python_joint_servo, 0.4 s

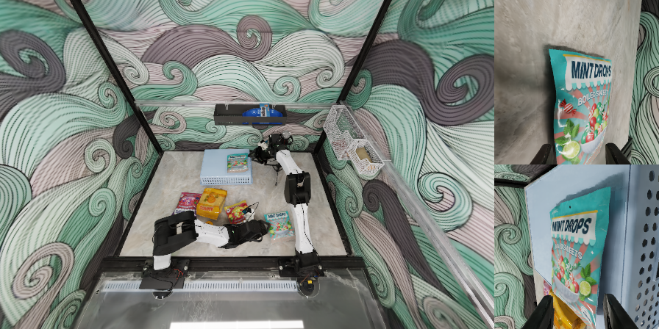R joints 9 142 130 -40 -46 35, 565 -88 144, 29 78 -56, 0 -58 -81, 38. L joints -74 112 53 24 -13 -86, 173 -154 54, 44 -70 -57, 11 -58 81, 38. Camera -118 -49 894, 64 -1 -77, -1 -100 1
right.servo_j([0.156, 2.483, 2.261, -0.704, -0.811, 0.610])
right.gripper.move(0.038)
left.servo_j([-1.291, 1.958, 0.921, 0.420, -0.231, -1.507])
left.gripper.move(0.038)

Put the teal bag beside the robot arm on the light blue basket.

right.servo_j([0.157, 2.482, 2.263, -0.705, -0.810, 0.613])
left.servo_j([-1.291, 2.082, 0.921, 0.551, -0.218, -1.496])
